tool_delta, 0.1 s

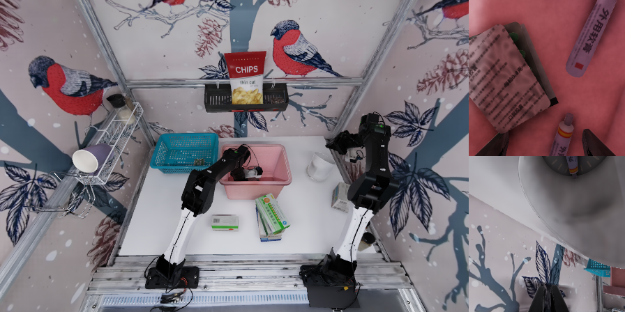R 456 669 638, -44 74 51, -64 14 -76, 4. L 46 861 526, 27 96 -4, 22 -10 -97, 65. Camera 886, 0 76 65, 100 0 0

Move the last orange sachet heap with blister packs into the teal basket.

R500500500500500500500 L536481475519517484512
